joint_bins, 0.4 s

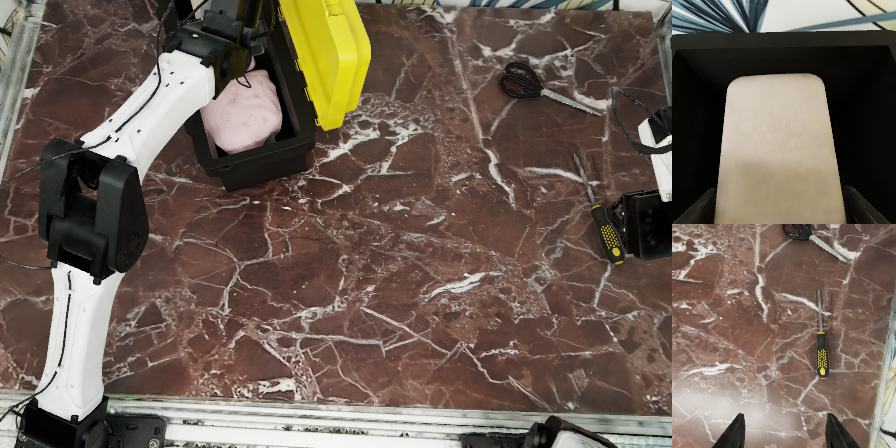R joints -21 73 80 -72 -16 -31, 282 -363 250, 48 11 -87, 23 -97 1, 52. L joints -19 140 122 -28 -28 -27, 620 179 102, 72 26 -64, 33 -94 -1, 77. Camera 18 -37 891, 34 2 -94, 5 -100 -1

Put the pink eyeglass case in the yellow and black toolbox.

128 128 128 128 128 128 138 125 113 138 102 128 127 204
